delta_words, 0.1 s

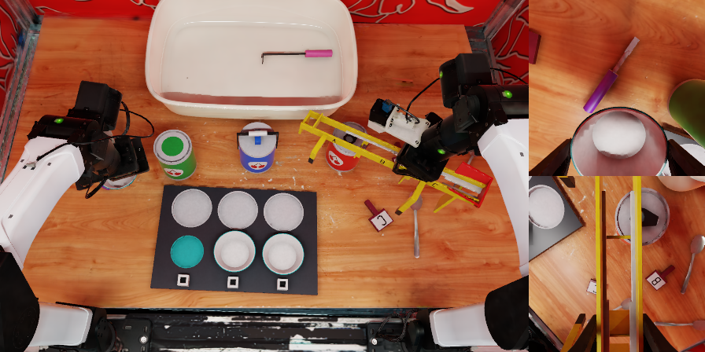R 272 687 312, -22 97 13, 54 0 84, 36. L -263 770 321, -8 97 21, 95 1 33, 81. Camera 860, 3 93 37, 100 -3 0

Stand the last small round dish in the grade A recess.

R right 0 tipaway 0 close 36 L right 18 up 9 near 30 tipaway 2 ccw 3 close 41
